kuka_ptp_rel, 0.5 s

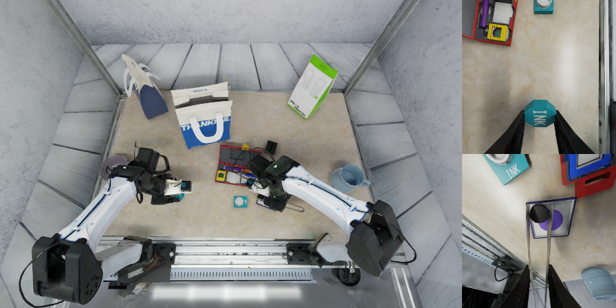R joints 43 90 63 -76 4 -20, 166 -170 93, -11 -19 -98, 88 -47 -1, 25. L joints -10 76 45 -56 25 80, 198 202 79, 0 -43 -90, -100 0 -1, 40. Camera 0 0 850, 43 0 -90, 0 -100 0

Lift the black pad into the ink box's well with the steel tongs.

R: PTP_REL {A1 6.11, A2 5.85, A3 5.99, A4 -0.16, A5 -1.49, A6 5.96}
R: GRIP(19.6)
L: GRIP(0.0)
